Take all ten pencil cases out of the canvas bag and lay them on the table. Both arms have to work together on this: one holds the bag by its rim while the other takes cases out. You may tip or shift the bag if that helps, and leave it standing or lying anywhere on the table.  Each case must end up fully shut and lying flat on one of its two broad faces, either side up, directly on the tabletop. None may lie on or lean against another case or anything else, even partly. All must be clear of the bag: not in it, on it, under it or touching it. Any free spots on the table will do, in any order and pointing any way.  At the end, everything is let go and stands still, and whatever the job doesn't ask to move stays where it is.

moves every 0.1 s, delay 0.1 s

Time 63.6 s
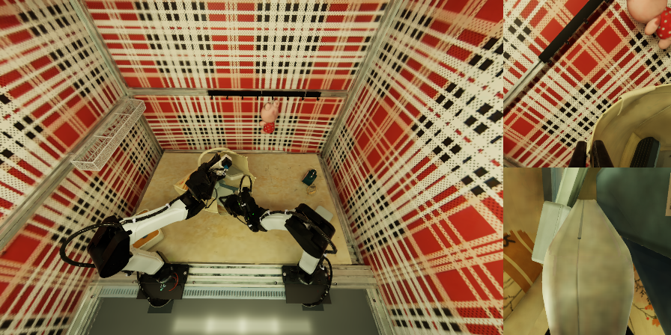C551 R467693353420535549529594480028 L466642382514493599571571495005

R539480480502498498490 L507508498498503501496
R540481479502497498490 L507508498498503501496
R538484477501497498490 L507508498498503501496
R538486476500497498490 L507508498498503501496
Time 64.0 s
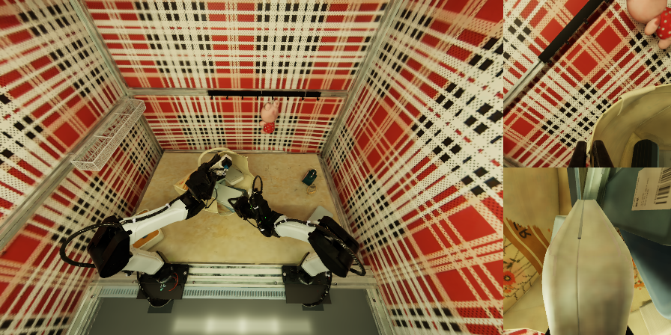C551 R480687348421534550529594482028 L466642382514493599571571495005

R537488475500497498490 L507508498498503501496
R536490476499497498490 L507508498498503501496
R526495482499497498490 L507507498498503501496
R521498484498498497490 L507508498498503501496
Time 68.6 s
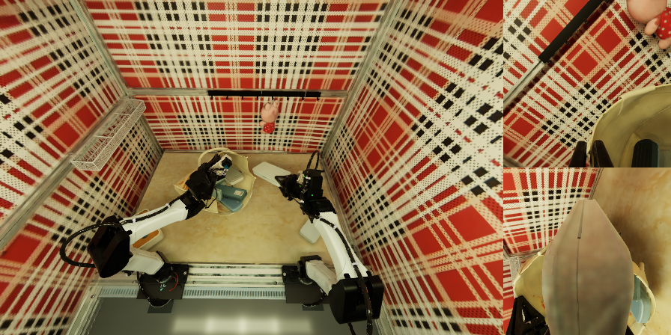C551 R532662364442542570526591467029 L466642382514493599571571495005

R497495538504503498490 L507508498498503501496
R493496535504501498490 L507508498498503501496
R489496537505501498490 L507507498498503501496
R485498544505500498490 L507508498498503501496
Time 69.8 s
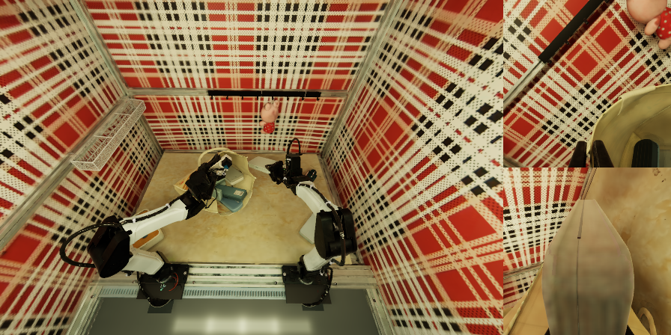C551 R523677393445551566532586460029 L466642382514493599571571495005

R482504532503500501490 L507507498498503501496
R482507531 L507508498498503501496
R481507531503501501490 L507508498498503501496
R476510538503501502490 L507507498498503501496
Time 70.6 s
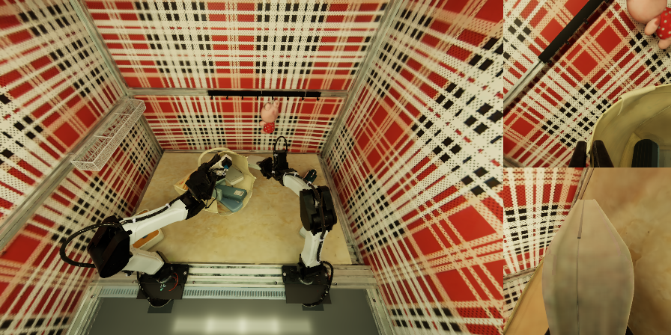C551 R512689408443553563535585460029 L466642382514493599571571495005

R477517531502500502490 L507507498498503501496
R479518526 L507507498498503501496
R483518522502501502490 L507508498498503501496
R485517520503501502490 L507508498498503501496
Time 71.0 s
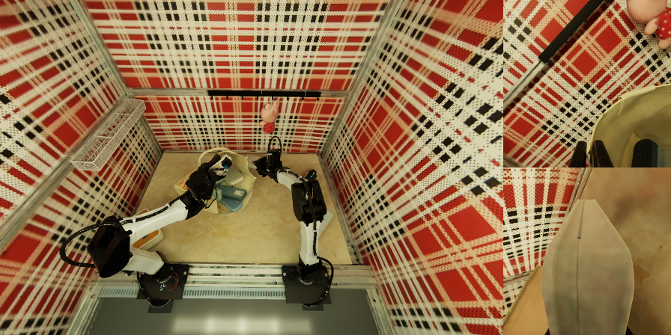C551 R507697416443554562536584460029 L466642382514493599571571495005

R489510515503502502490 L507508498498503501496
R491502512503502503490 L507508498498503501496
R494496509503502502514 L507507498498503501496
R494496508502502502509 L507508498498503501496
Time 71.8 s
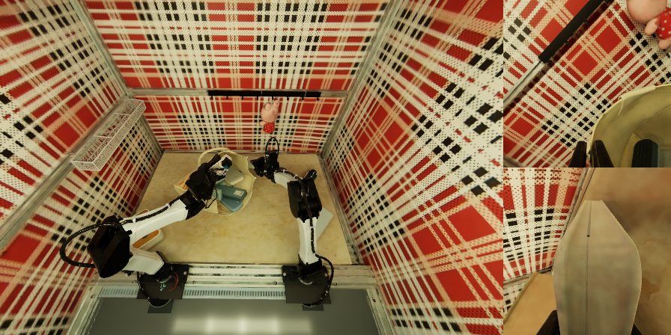C551 R504700419442551564534586462038 L466642382514493599571571495005

R499503501 L507507498498503501496
R503515498499500500513 L507508498498503501496
R506525495499500500513 L507508498498503501496
R509536491499500500522 L507508498498503501496
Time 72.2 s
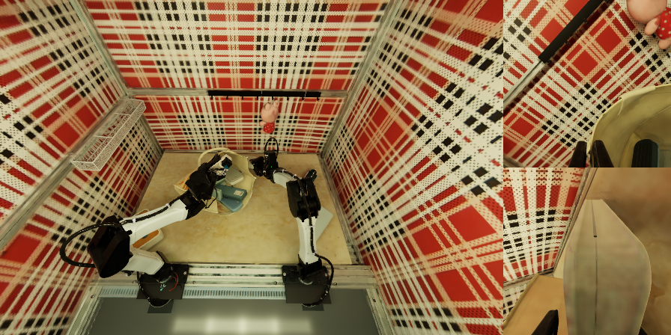C551 R503700420442549565533587463046 L466642382514493599571571495005

R511546487498500499515 L507508498498503501496
R516541482498500499515 L507507498498503501496
R520530479499500499507 L507507498498503501496
R522497473501502498500 L507507498498503501496
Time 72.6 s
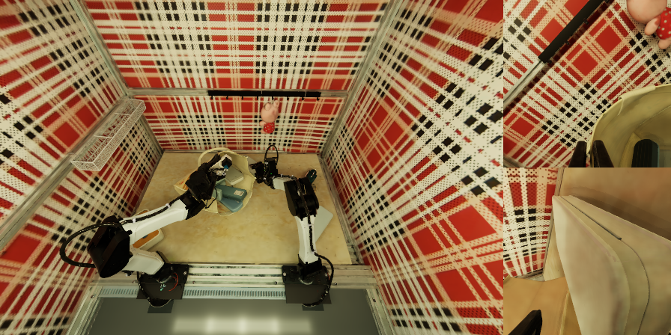C551 R505713416443552563534585460069 L466642382514493599571571495005

R522466469503504497500 L507507498498503501496
R518436465506506496500 L507507498498503501496
R516422463508508495500 L507508498498503501496
R514428458506510494500 L507508498498503501496
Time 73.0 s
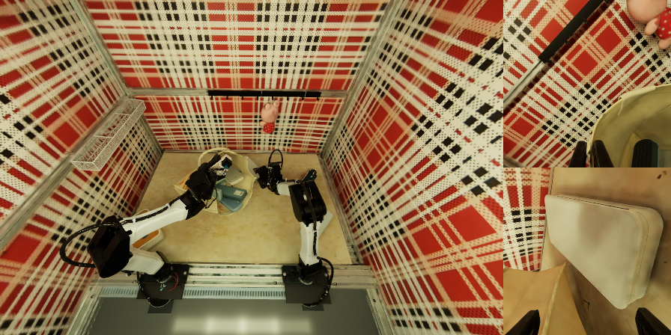C551 R511706407447552567533586461071 L466642382514493599571571495005

R511446450502511492500 L507508498498503501496
R510464444498512491500 L507507498498503501496
R511472441497512490500 L507507498498503501496
R507477439497512490500 L507508498498503501496
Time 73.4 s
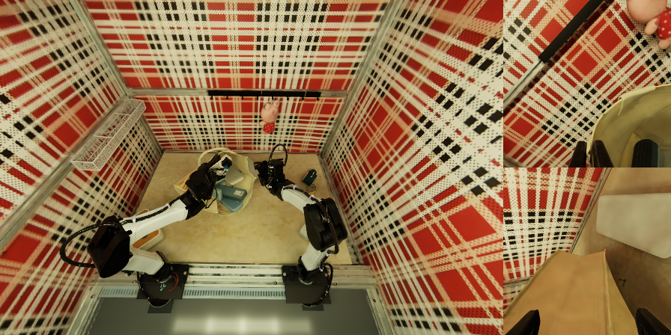C551 R510681394454545577534589468071 L466642382514493599571571495005

R504479437498512490500 L507508498498503501496
R499490442497510490500 L507508498498503501496
R498501449496508490500 L507507498498503501496
R499509456496508489500 L507507498498503501496
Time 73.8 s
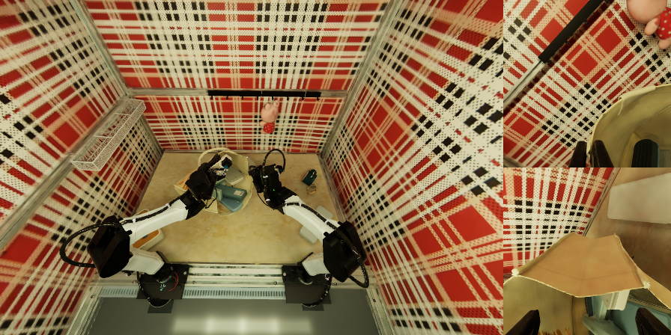C551 R504668377460543581536589471071 L466642382514493599571571495005

R506515469495507490500 L507508498498503501496
R504514469496506490500 L507507498498503501496
R500511468498505491500 L507507498498503501496
R494509462499503491500 L507508498498503501496
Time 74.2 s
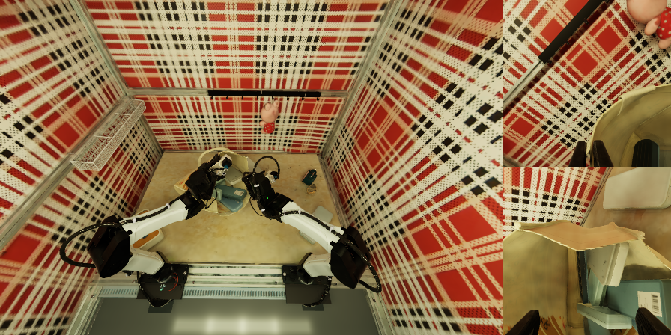C551 R499668367465545582540586469071 L466642382514493599571571495005

R497508470499502493500 L507508498498503501496
R500508472499503493496 L507507498498503501496
R498508471500503492500 L507507498498503501496
R494508467501502492500 L507508498498503501496
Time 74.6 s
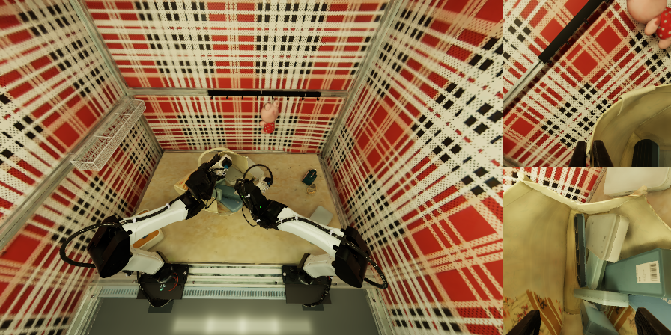C551 R492668357465545582544585471069 L466642382514493599571571495005

R496507472500502493500 L507508498498503501496
R502506480501503493500 L507508498498503501496
R504506484501504493500 L507508498498503501496
R502505484501503493500 L507507498498503501496
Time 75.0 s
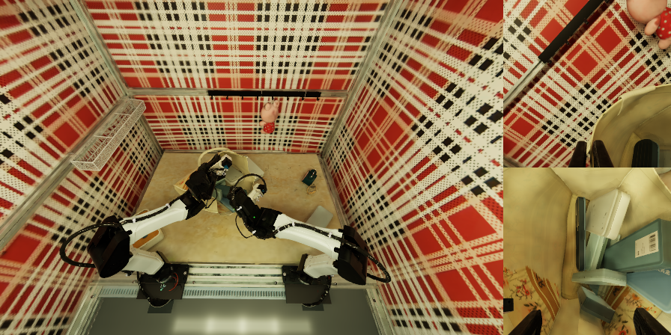C551 R486668348464545582546585474068 L466642382514493599571571495005

R501506485500502493500 L507507498498503501496
R504505489500502494500 L507508498498503501496
R506505491500503494500 L507508498498503501496
R506505492500503494500 L507508498498503501496
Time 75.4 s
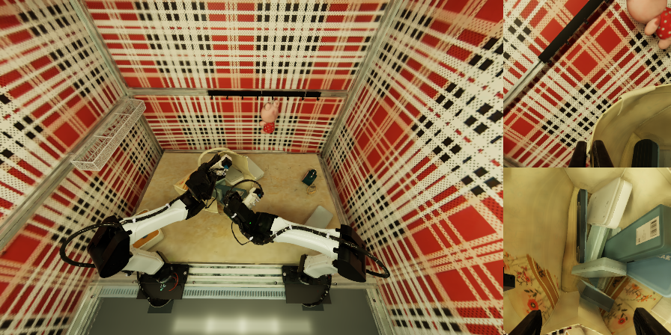C551 R483668344464544582548585476068 L466642382514493599571571495005

R505505493500502494500 L507508498498503501496
R506505493500502494500 L507508498498503501496
R506505493500502494500 L507507498498503501496
R507505495500502494500 L507507498498503501496
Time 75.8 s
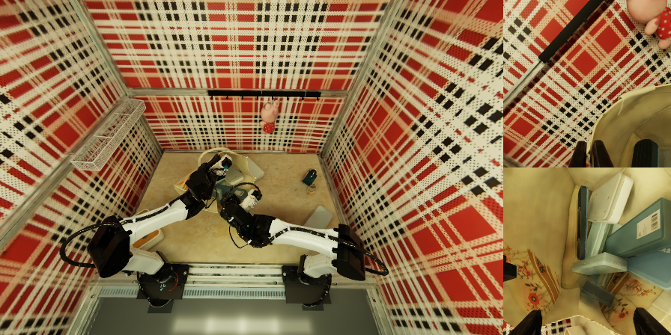C551 R481668341464543583548584476068 L466642382514493599571571495005

R509505497500502494500 L507507498498503501496
R511505499500502494500 L507508498498503501496
R511505499500502494500 L507508498498503501496
R510505499499501494500 L507508498498503501496
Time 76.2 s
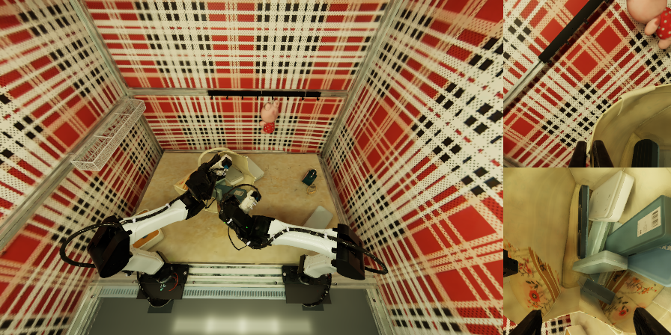C551 R481668340465543583548584477068 L466642382514493599571571495005

R510505499499501494500 L507507498498503501496
R509504499499501495500 L507508498498503501496
R507502499500501497500 L507507498498503501496
R505499500 L507507498498503501496
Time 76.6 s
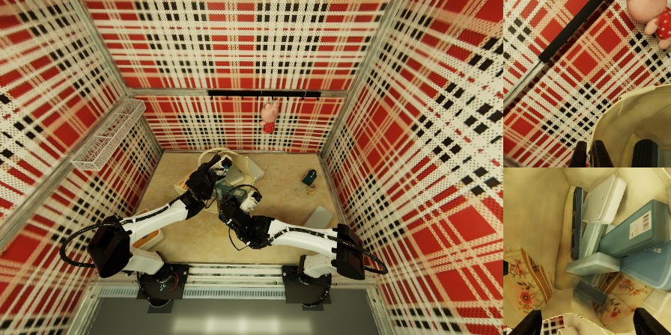C551 R482669340467545583552582475068 L466642382514493599571571495005

R503498500 L507508498498503501496
R501497500 L507508498498503501496
R501498500 L507508498498503501496
L507507498498503501496
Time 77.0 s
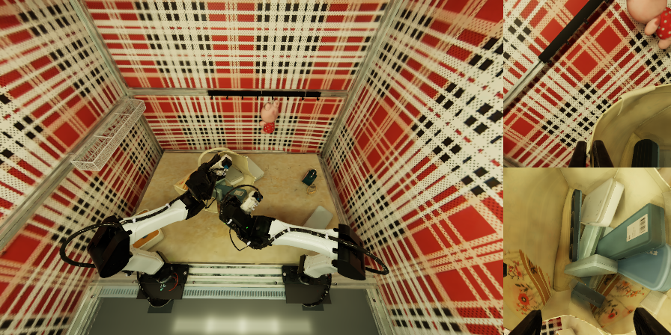C551 R483669340468546583552582475068 L466642382514493599571571495005

L507507498498503501496
L507508498498503501496
L507507498498503501496
L507508498498503501496
R494505508501493495500 L507508498498503501496
R488508515502486491500 L507508498498503501496
R483512521503480487500 L507507498498503501496
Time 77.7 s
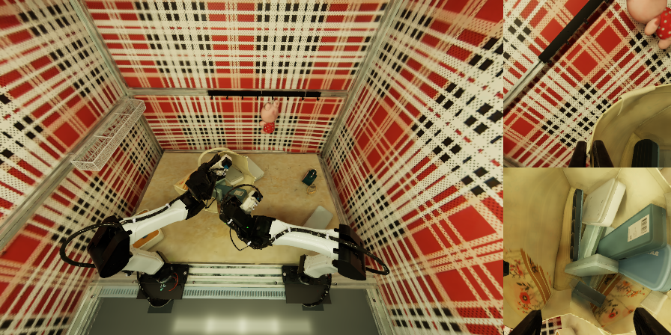C551 R483669341467545583554581477068 L466642382514493599571571495005

R480517524503477485500 L507508498498503501496
R476522522503473483500 L507507498498503501496
R474523520504471484500 L507508498498503501496
R474520519505470485500 L507508498498503501496
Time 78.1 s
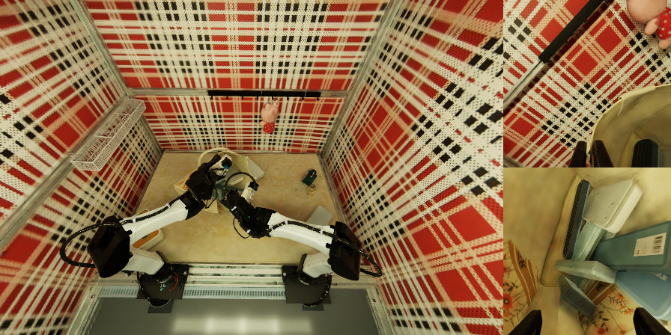C551 R481673349460549578568573489068 L466642382514493599571571495005

R473517518506469487500 L507508498498503501496
R474515515507469489500 L507508498498503501496
R473512514508469490500 L507508498498503501496
R473509511509468492500 L507508498498503501496
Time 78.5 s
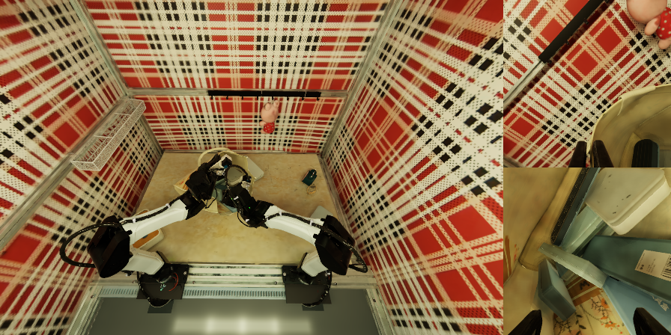C551 R478680356451555568579561508068 L466642382514493599571571495005

R473507510509468493500 L507508498498503501496
R474507509510468495500 L507507498498503501496
R474508508511468495500 L507508498498503501496
R474509506511468496500 L507508498498503501496
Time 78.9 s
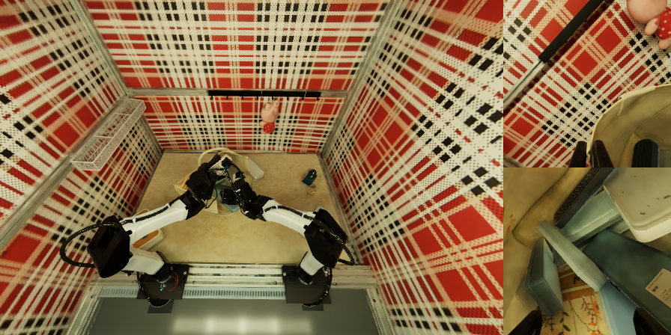C551 R474685359440557556579551532068 L466642382514493599571571495005

R474509506512469496500 L507508498498503501496
R475507506512470497500 L507508498498503501496
R477505506511472498500 L507507498498503501496
R480503505510476499500 L507508498498503501496
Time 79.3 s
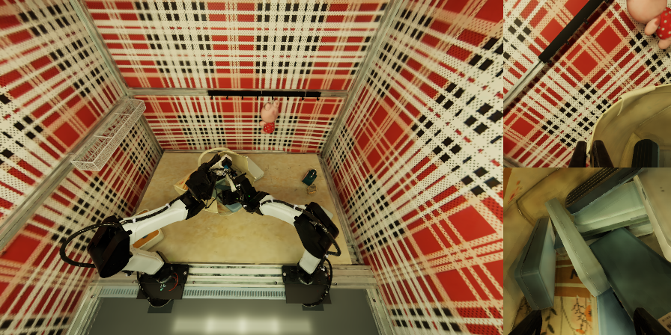C551 R469690362432558544572542556068 L466642382514493599571571495005

R483502504508480500500 L507507498498503501496
R485503503507483500500 L507508498498503501496
R486504503505485500500 L507507498498503501496
R487506504505486500500 L507507498498503501496
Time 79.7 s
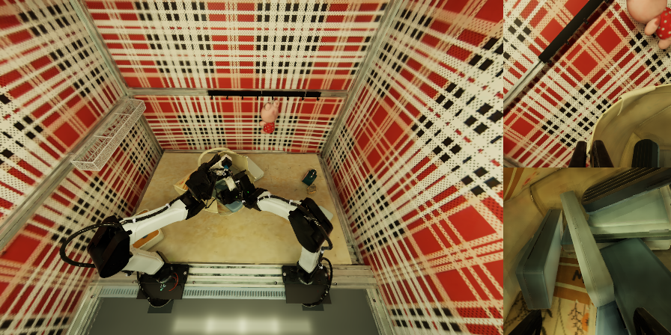C551 R466692363427558536562535570068 L466642382514493599571571495005

R488507504504487500500 L507507498498503501496
R490507503503488500500 L507508498498503501496
R492506502501491500500 L507507498498503501496
R494504501500493501500 L507508498498503501496
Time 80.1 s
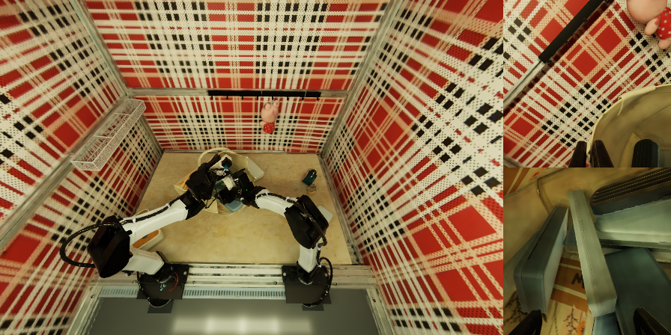C551 R464693364425557533556531577068 L466642382514493599571571495005

R495504500499495501500 L507508498498503501496
R495505500498496501500 L507508498498503501496
R496505500498496501500 L507508498498503501496
R496505500498497501500 L507508498498503501496
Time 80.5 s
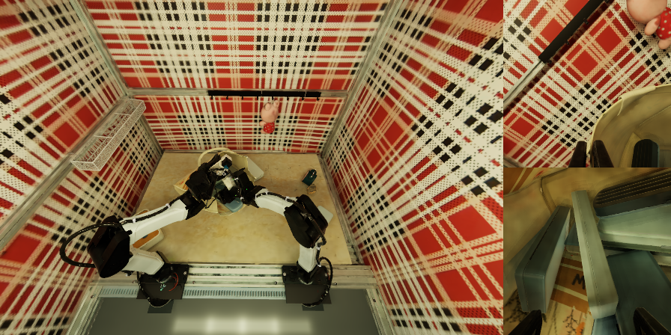C551 R463692365424557531554530578068 L466642382514493599571571495005

R497504500498497501500 L507508498498503501496
R498503499 L507507498498503501496
L507508498498503501496
L507508498498503501496
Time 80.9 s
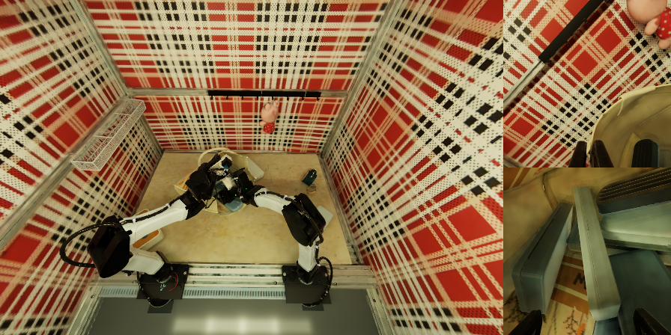C551 R463694364423557528552532579068 L466642382514493599571571495005

L507507498498503501496
L507508498498503501496
L507508498498503501496
L507508498498503501496
L507507498498503501496
L507508498498503501496
L507508498498503501496
R496506508504494498500 L507508498498503501496
R493513515507488496500 L507507498498503501496
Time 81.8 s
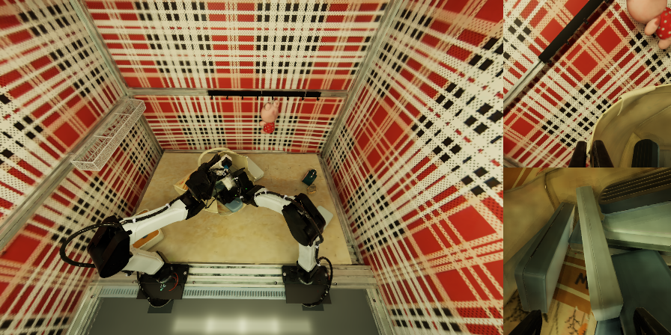C551 R462694364422557527551532580068 L466642382514493599571571495005

R485520516507486495500 L507508498498503501496
R481527510505487495500 L507508498498503501496
R486521499502491496500 L507507498498503501496
R493512494500494497500 L507507498498503501496
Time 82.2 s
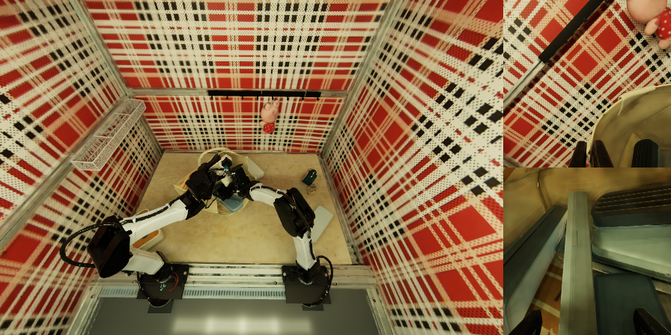C551 R458699372422557524544524586068 L466642382514493599571571495005

R497504491500496499500 L507507498498503501496
R498501493 L507508498498503501496
R498502493499498499460 L507508498498503501496
R498502493499498499460 L507508498498503501496
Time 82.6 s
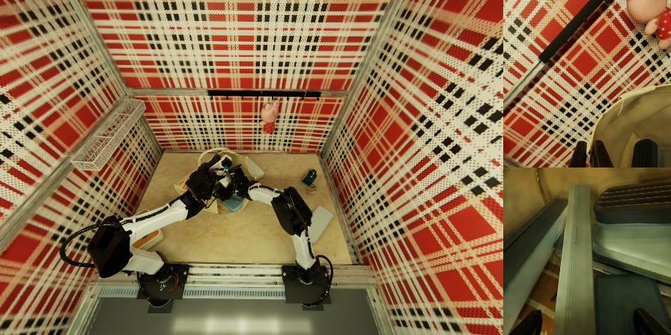C551 R457700372422558523542523588058 L466642382514493599571571495005

R498502493499498499460 L507508498498503501496
R500502496499499499471 L507507498498503501496
R501501498499500499474 L507508498498503501496
R501502498499500499475 L507508498498503501496
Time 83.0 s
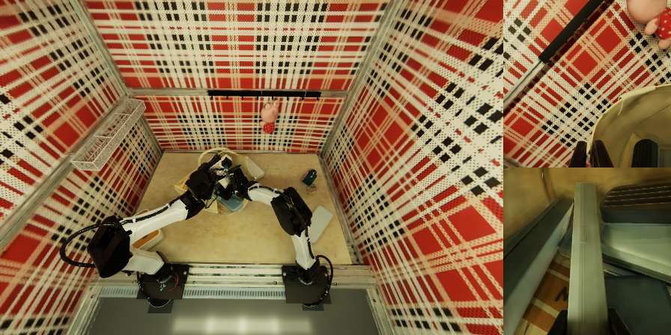C551 R457701371421558521541523588026 L466642382514493599571571495005

R501502498499500499475 L507507498498503501496
R509496490496500499490 L507507498498503501496
R517490483494500499490 L507508498498503501496
R529485476491501499490 L507508498498503501496
R538481473488502500490 L507508498498503501496
R535482478489502501490 L507508498498503501496
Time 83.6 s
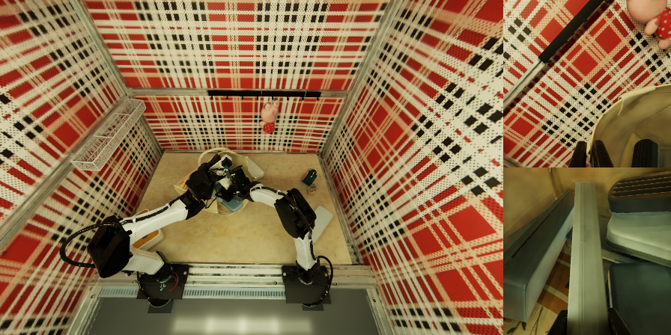C551 R460698366422560518540525588026 L466642382514493599571571495005

R537482482488503502490 L507507498498503501496
R538481484488503502490 L507508498498503501496
R539480483488504503490 L507508498498503501496
R540479481487504503490 L507507498498503501496
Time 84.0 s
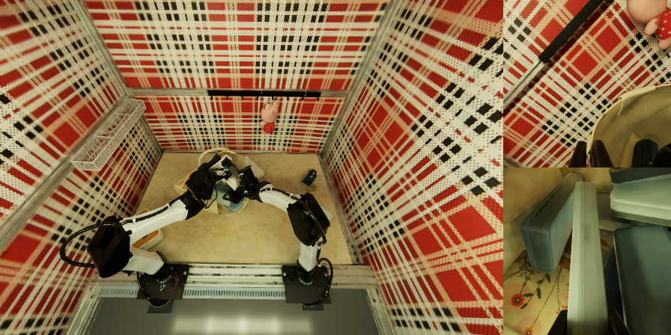C551 R471695360423563513543535584026 L466642382514493599571571495005

R540478478486504504490 L507508498498503501496
R537480477486503504490 L507508498498503501496
R536480472484504505490 L507508498498503501496
R531482470483503506490 L507508498498503501496
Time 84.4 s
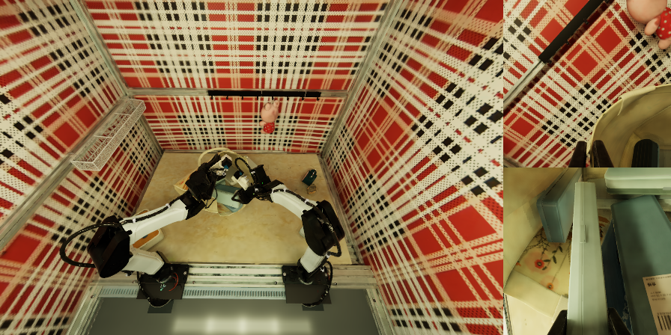C551 R483689355423563509546545577026 L466642382514493599571571495005

R527484470483503506490 L507508498498503501496
R519487477487502505490 L507507498498503501496
R515489480489502505490 L507507498498503501496
R513490482490502504490 L507508498498503501496
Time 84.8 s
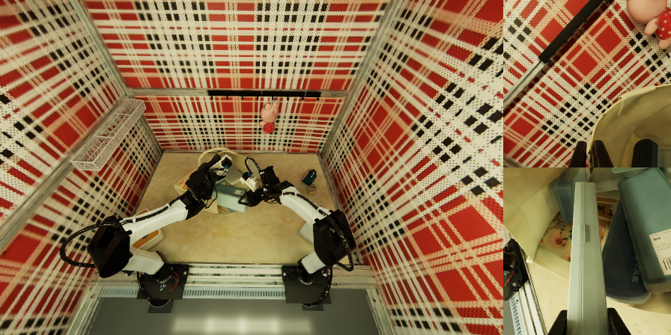C551 R491685348421561504546556569026 L466642382514493599571571495005

R513490482491502505490 L507508498498503501496
R512490485492503505490 L507507498498503501496
R511491487493503504490 L507507498498503501496
R509492489494502504490 L507508498498503501496
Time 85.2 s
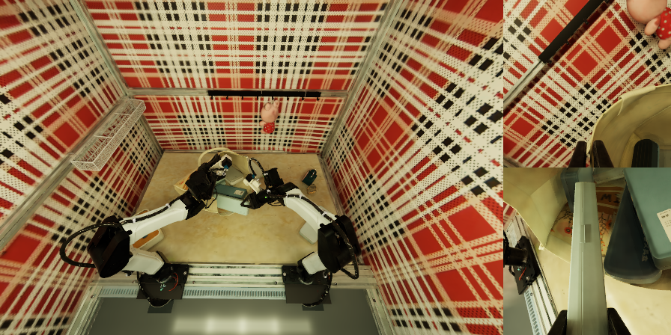C551 R494683344420560500547561564026 L466642382514493599571571495005

R508492491494502504490 L507508498498503501496
R508492491495502504490 L507508498498503501496
R508492491495502504490 L507507498498503501496
R507493492496502504490 L507508498498503501496
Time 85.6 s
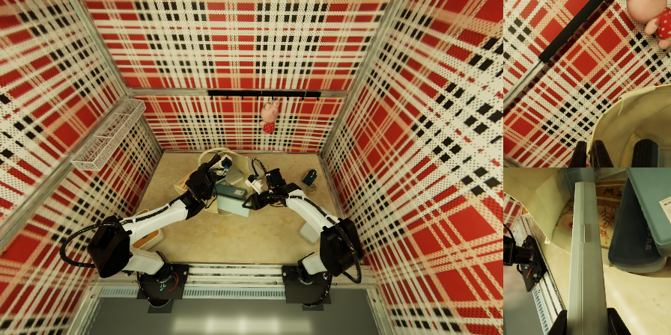C551 R496682341420559499547565560026 L466642382514493599571571495005

R505494494497501504490 L507508498498503501496
R503495496498501503490 L507508498498503501496
R502496497498501503490 L507507498498503501496
R502496498499501503490 L507507498498503501496
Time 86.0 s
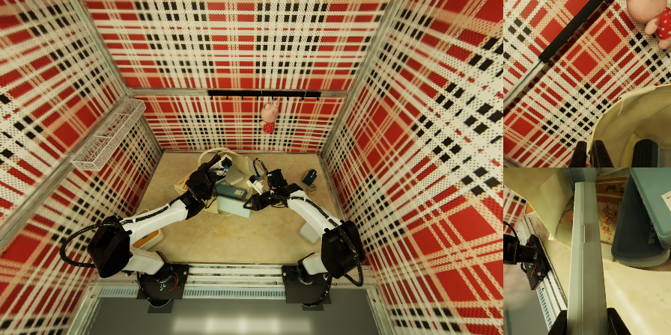C551 R497682340419559498547566559026 L466642382514493599571571495005

R502495498499501503490 L507507498498503501496
R502495499 L507508498498503501496
R501496500 L507508498498503501496
R500498500 L507508498498503501496
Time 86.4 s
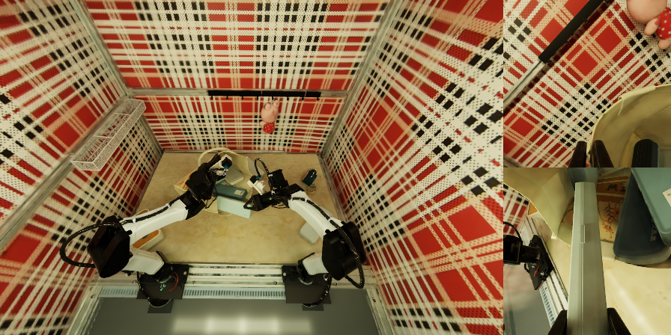C551 R498681340418557498546568557026 L466642382514493599571571495005

L507507498498503501496
R499499502 L507508498498503501496
R499499502 L507508498498503501496
R500499502 L507507498498503501496
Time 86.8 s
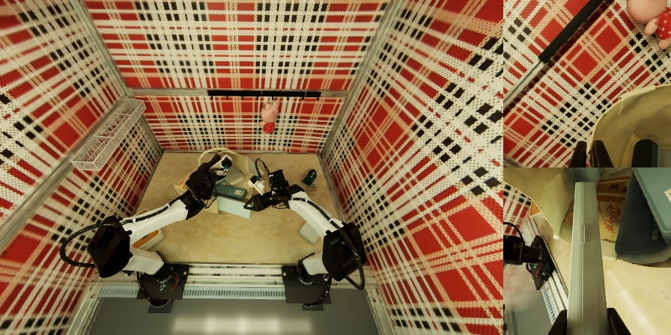C551 R498681339418557498545568557026 L466642382514493599571571495005

L507508498498503501496
L507508498498503501496
L507508498498503501496
R510496490495502501490 L507508498498503501496
R520492480489504503490 L507508498498503501496
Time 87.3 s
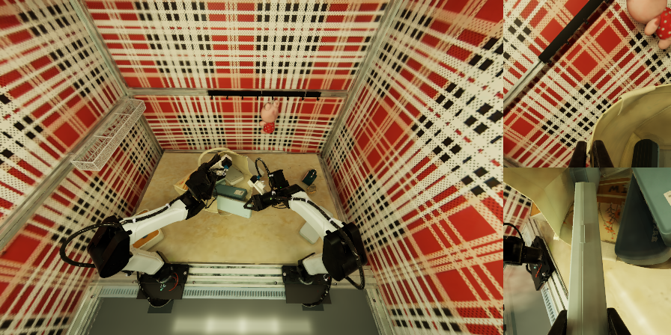C551 R498681340417556498545568557026 L466642382514493599571571495005

R523491475486505503490 L507508498498503501496
R523495465480504503490 L507508498498503501496
R521500458475503502490 L507508498498503501496
R516512454470502501490 L507507498498503501496
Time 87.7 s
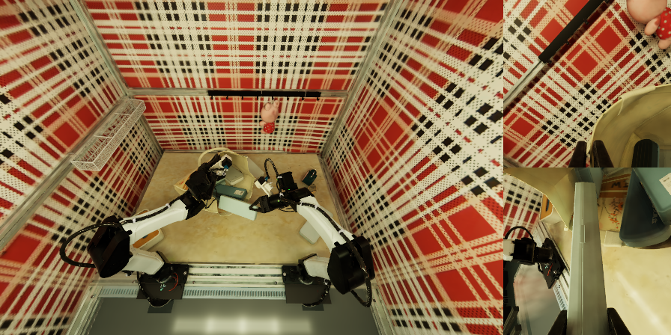C551 R504677334415552499545575549026 L466642382514493599571571495005

R510518453468501500490 L507508498498503501496
R504526456467499499490 L507508498498503501496
R501530460467499498490 L507508498498503501496
R501533466468500496490 L507508498498503501496
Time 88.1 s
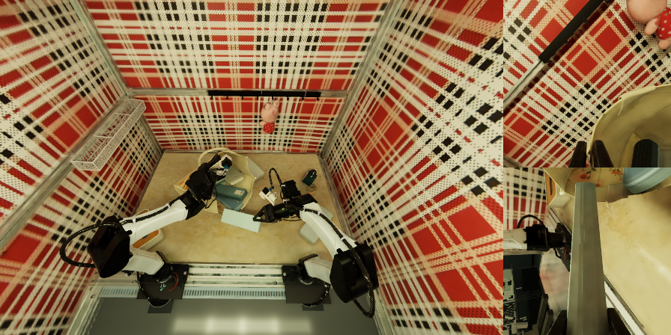C551 R508682323414550487545585527026 L466642382514493599571571495005

R500535469468500495490 L507508498498503501496
R500536474470500495490 L507507498498503501496
R500535478473500495490 L507507498498503501496
R499533484480500497490 L507508498498503501496
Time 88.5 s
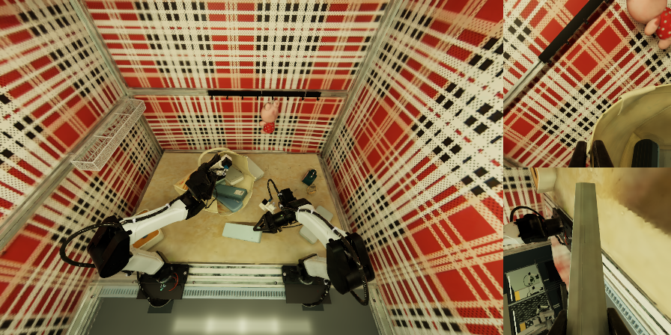C551 R508693316416548475549587503026 L466642382514493599571571495005

R499530488487499498490 L507508498498503501496
R498519491492499500490 L507507498498503501496
R498510494495499500490 L507508498498503501496
R498503494496499500514 L507508498498503501496
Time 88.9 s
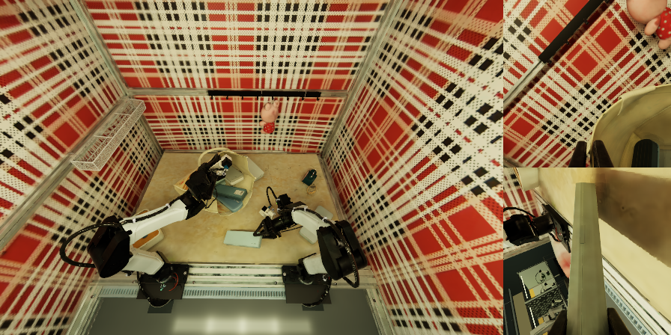C551 R509702313417547470551586493026 L466642382514493599571571495005

R498501493495499500507 L507508498498503501496
R499502491494499500506 L507508498498503501496
R500502491494499499500 L507508498498503501496
R501503492494499499500 L507508498498503501496
